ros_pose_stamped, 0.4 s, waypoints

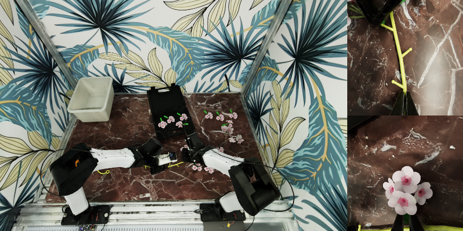R 267 -156 20, 36 27 -89, -1 -96 -29, 9. L 213 -47 14, 5 -56 -83, -99 -13 2, 4. Camera -99 -74 880, 60 -2 -80, -2 -100 1
right_pose: {position: {x: 0.2672, y: -0.1563, z: 0.0199}, orientation: {x: -0.973, y: 0.034, z: -0.180, w: 0.143}}
right_gripper: {position: 0.0092}
left_pose: {position: {x: 0.2128, y: -0.0465, z: 0.0142}, orientation: {x: 0.721, y: -0.628, z: 0.213, w: 0.201}}
left_gripper: {position: 0.0043}

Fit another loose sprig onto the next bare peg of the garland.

right_pose: {position: {x: 0.2798, y: -0.1499, z: 0.0325}, orientation: {x: -0.962, y: 0.040, z: -0.222, w: 0.155}}
right_gripper: {position: 0.0022}
left_pose: {position: {x: 0.2096, y: -0.0258, z: -0.0062}, orientation: {x: 0.748, y: -0.616, z: 0.178, w: 0.169}}
left_gripper: {position: 0.0000}
